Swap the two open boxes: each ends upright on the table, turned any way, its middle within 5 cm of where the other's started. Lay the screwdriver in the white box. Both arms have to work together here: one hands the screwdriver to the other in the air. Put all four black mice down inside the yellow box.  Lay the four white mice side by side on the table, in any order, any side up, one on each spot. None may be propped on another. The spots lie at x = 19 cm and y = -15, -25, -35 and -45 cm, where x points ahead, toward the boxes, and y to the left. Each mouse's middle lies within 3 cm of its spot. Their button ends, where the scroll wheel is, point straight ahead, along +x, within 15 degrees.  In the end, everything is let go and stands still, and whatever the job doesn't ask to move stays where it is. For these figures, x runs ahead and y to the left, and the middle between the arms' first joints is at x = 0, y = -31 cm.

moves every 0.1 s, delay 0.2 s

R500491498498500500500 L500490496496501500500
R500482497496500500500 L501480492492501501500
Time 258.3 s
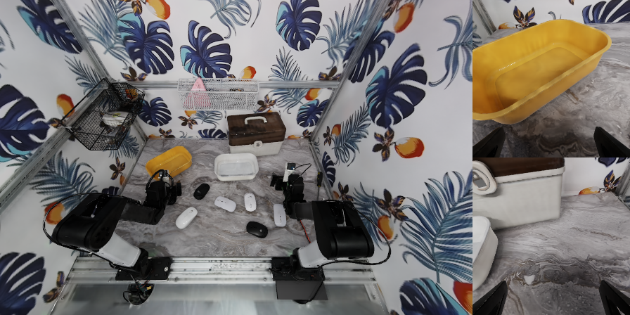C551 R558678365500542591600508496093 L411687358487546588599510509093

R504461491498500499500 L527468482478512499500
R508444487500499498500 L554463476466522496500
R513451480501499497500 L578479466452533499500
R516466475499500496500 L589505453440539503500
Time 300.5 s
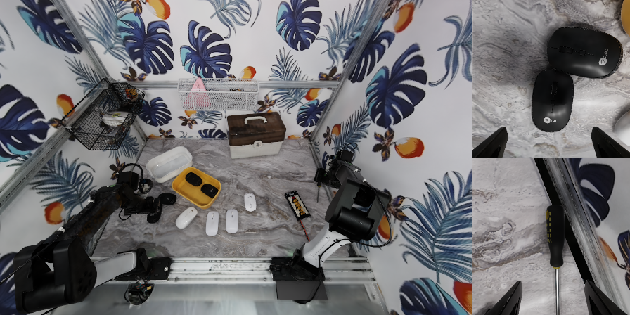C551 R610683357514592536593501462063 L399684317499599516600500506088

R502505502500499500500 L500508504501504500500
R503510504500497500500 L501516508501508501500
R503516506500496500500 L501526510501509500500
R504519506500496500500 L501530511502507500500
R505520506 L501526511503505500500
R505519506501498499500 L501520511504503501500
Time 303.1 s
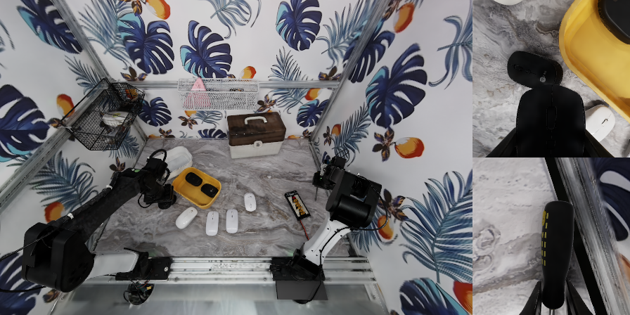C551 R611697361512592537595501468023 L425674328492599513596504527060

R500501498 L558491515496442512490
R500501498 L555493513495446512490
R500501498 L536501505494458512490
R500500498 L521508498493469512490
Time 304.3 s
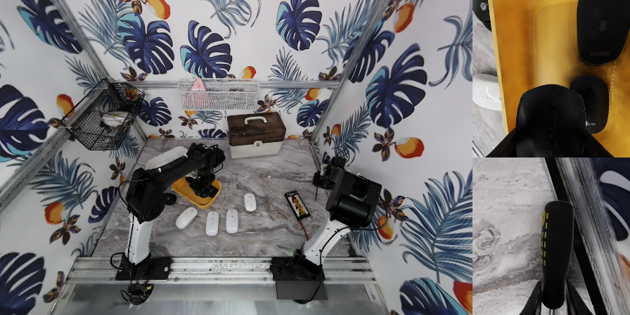C551 R611697361512592537595501468023 L456679340476597491550520584060

L496495497
L497497499
L498499500
hold
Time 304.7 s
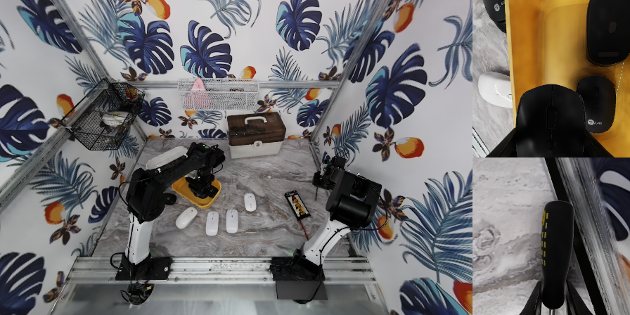C551 R611697361512592537595501468023 L456677338474596489548523584060

hold
hold
hold
R497485495499500501490 L501512500499500501490
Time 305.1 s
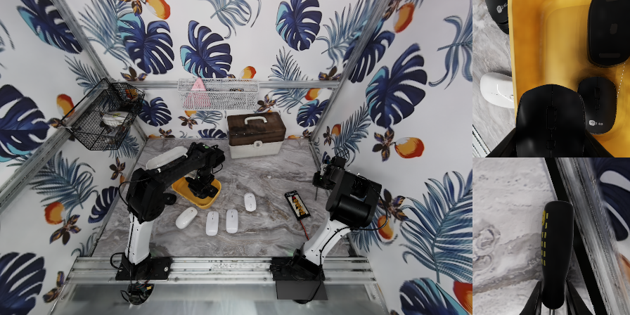C551 R611697361512592537595501468023 L455677338473596489548523584060

R495470490498500502490 L502523499497498502490
R484445487500500505490 L502539497497498502490
R474420488503499506490 L501552496497498502490
R452413499511497510490 L500549495497499501490
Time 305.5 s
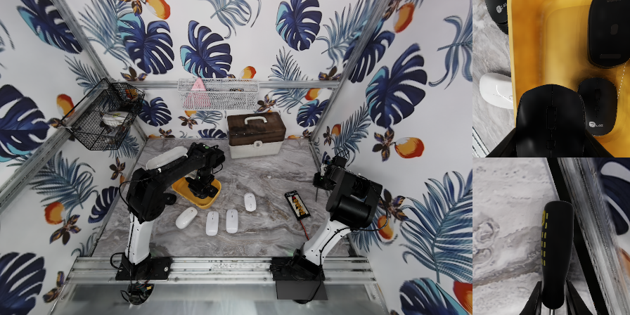C551 R610696356508595530595502468023 L455680338472595488547525585060

R433417508516496515490 L502540499
R411438510516495522490 L504525502501500498514
R401456509514494527490 L504516501501500498507
R399466506513495529490 L503511500500500499506
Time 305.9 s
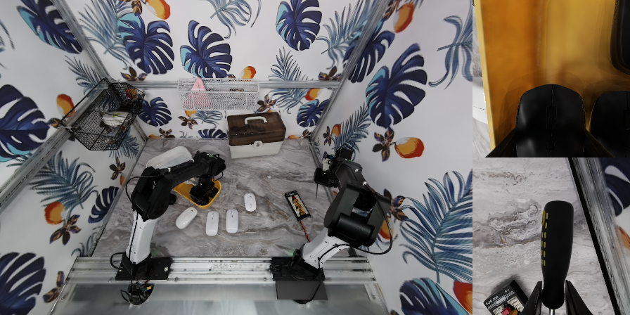C551 R598676354500593536595511470023 L454691336470594485546529584060

R400467505513496530490 L503510500
R400463508514496530490 L500494502501500498500
R401458512516496530490 L498479505503500497500
R401456515517496531490 L498452514510503493500
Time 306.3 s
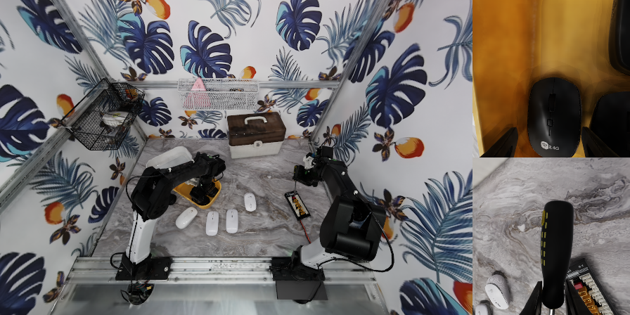C551 R564670352471588538589539478023 L454692336470594486546527584067

R401455515517497532490 L498426523517506489500
R401452515516497533490 L503414532531518479500
R401449516516497534490 L507416536540529474500
R400446516516496535490 L511434532543537469494
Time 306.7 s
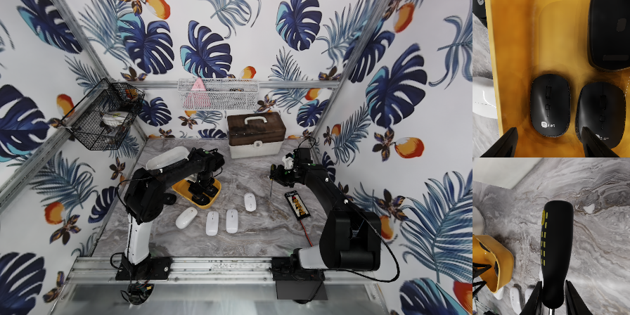C551 R537666351450578539579559483023 L455680340477597496550515585067

R400443514516496535490 L519448535544542465494
R404444513515496535490 L526456538541544459494
R408447512513496534490 L532452540540546454500
R424454510511496529490 L537444540538546449495
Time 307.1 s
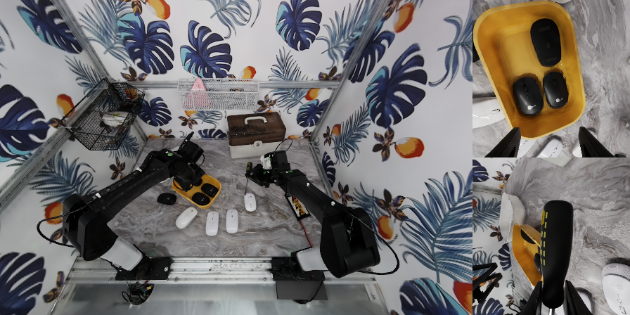C551 R508661350430561539561578488023 L453660344510594533570470565061

R436456507511496525490 L539438536536546445500
R460457508512498520490 L546442532530543447500
R476457509513499516490 L551450529525540451500
R487459509513500512490 L552470521519530466500
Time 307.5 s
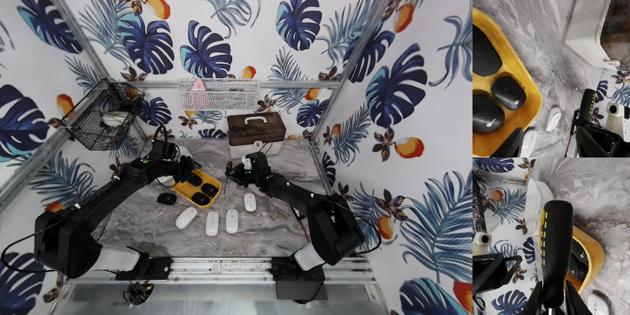C551 R485659350418545535544589489023 L457649356565562544556422528056

R490462507512499510490 L548481514515520479500
R491465506512499509490 L533477507514512487500
R491466506512499508490 L521475504513509491500
R491468505512499508490 L510478505511506493500
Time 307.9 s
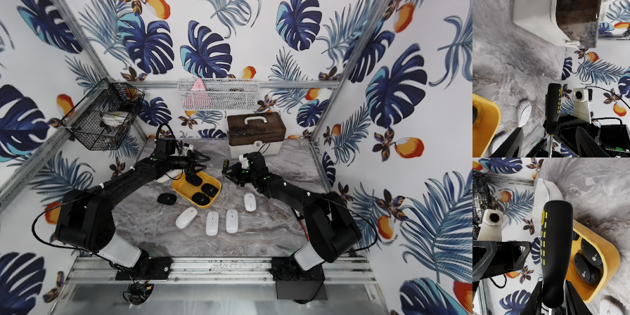C551 R483657351417542536541591489023 L468649361584544533541410515056

R492471504510499507490 L507481506510505494500
R494475503509499506490 L506482506510504494500
R496479502507499504490 L506482506510504494500
R498484501505499503490 L505484506509504495500
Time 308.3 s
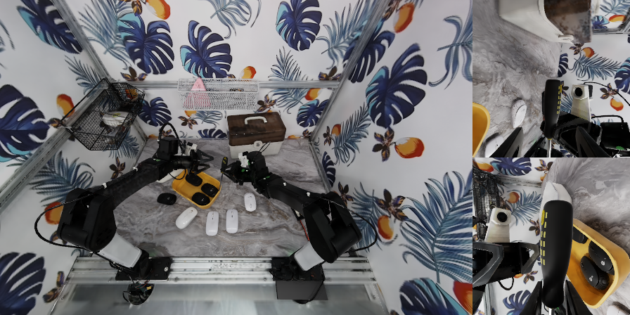C551 R482653352415537538537593494023 L471648360586541532539409512056

R499490500503499501490 L504488505507503496500
R499496500 L502491504505502498500
L501494502504501499500
L500497501
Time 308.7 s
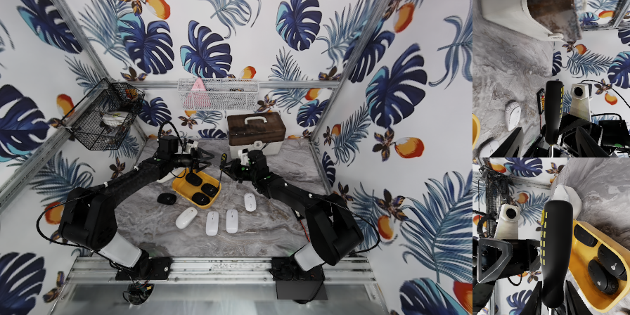C551 R481648353414532539534594499023 L473644361589535531535406505056

R500502499
R500502500
R500502500 L499502500
R500503500 L499502500
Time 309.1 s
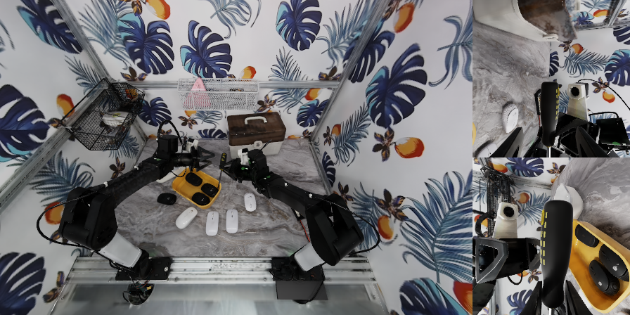C551 R481648353414531539534594499023 L473643362589533531534406502056

R501504499 L499502500
R501504499 L499502500
R501504499 L499502500
R500503499 L499502500
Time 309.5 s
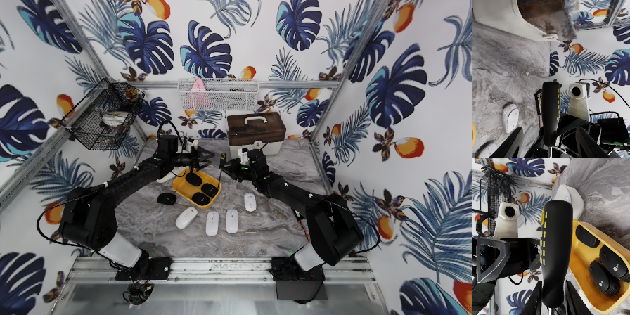C551 R481648353414531539534594500023 L473643362589533531534406502056

R500502500 L499502500
L499502500
L499502500
hold
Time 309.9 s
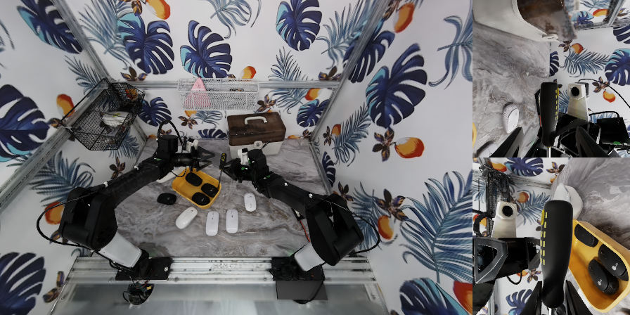C551 R481648353414532539535594499023 L473643362589533531535406502056

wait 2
L508504504
L518507508500498500500
L529510512
L537509514
L535503513
L530498514503499498500
L519493511503499498500
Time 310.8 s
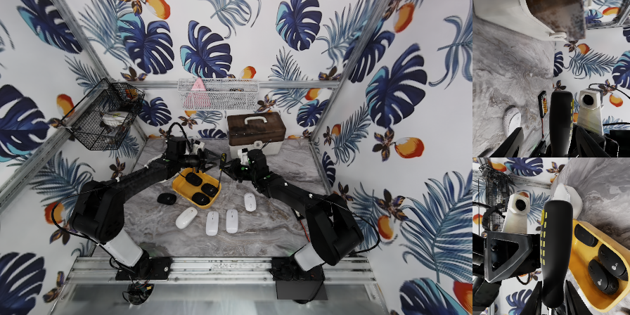C551 R481648353414532539535594499023 L480649364588536530537407505056

L512491508502499498500
L507492504502499498460
L506493502501499498460
L505495502501500498462
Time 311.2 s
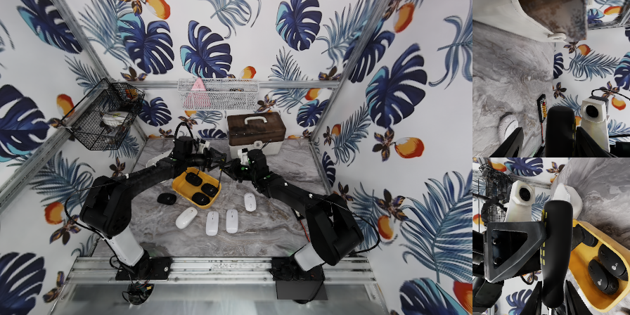C551 R481649352414533539535594499023 L485650366588535531536407503038

R501498502 L504498502500499499473
R501498502 L504498502500499499473
R501498502 L504498502500499499473
R500498501 L503498502
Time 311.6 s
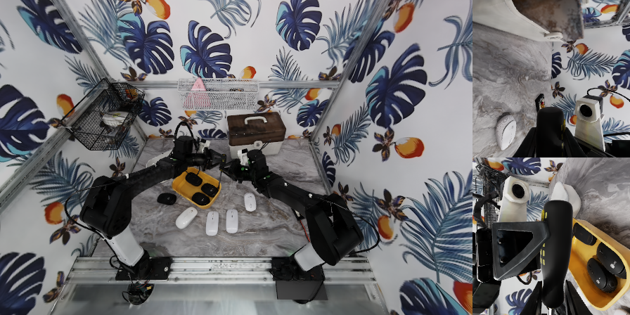C551 R481649352414533538535593498023 L485649366589535530536407502028

R500498501 L503498501
R499498500 L502498501
R499498500 L502498500
R499498500 L501498500
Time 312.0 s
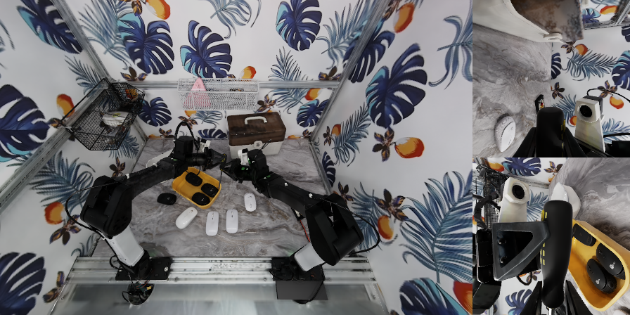C551 R481649353414533539536593498023 L485649367589534531535407502028

R499498499 L501498500
R499499499
R499499499
R498500498
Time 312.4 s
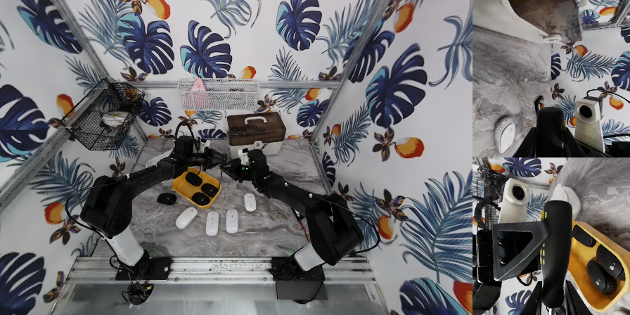C551 R482649353414533540535594499023 L486649367588534532535406502028

R498500498
R498500498
R498500498
R498500498
R499500498
R499500498
R499500498
R499500498
R499500498
R499500498
R499500498
R499500498
R499501498500499500524
R499501498500499500524
R499501498500499500520
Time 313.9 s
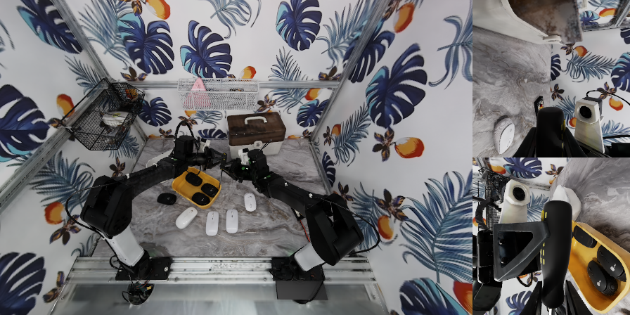C551 R482648353414532540535594499025 L486649367588534532535406503028

R507508502497502498500 L498500500503501501490
R522508497496503496500 L484500493503502502490
R533506489495502496500 L471499486502503504490
R542504475496496488500 L448503475503511514490
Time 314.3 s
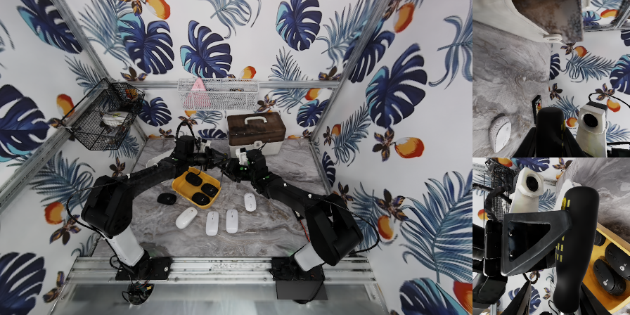C551 R479647351412529537532595503045 L487649367589534532534406506028

R544502464496491481500 L426505468504518524490
R511514462499479466500 L418508469510528536490
R480526463500470454500 L420515469513537543490
R453538468505464446495 L424529480515542548490
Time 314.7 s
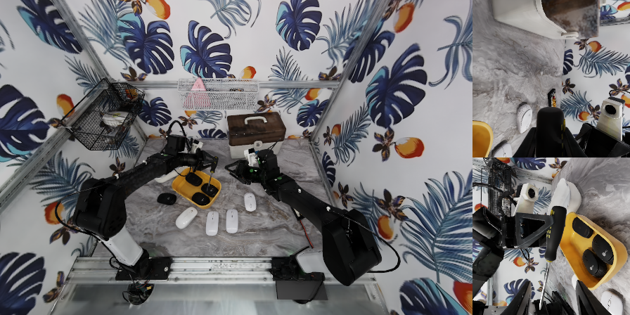C551 R490644345413536534540591506045 L471651365584547526548412503028

R449554468508463441495 L421549493515544554490
R456563471514466438494 L419554512516542553490
R461559476521467439500 L418547528518539549490
R463553480528468443495 L426537539520536541490
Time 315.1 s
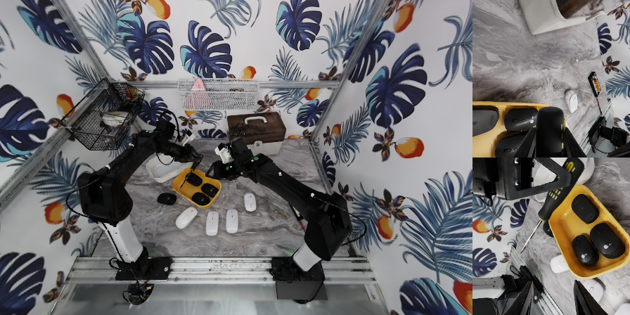C551 R468645338425566511564566539040 L453653368566574516574441469028

R463550484533467446500 L436530545520533536490
R472555491531472453500 L444532546518530530490
R480560498527477459500 L448536546516527526490
R504560506516488467500 L460541528508520519490
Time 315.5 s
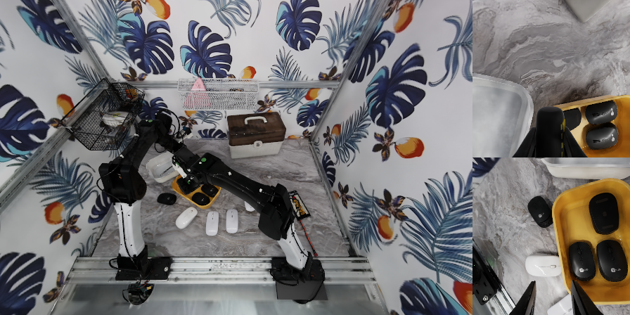C551 R443656329454588514560519578035 L433664386538590520575482436028

R517552513508496475500 L471542515502513513490
R526534514503502482500 L482528503499508508490
R524519512502503487500 L490515499499506504490
R521513508501503490500 L492508497499504503490
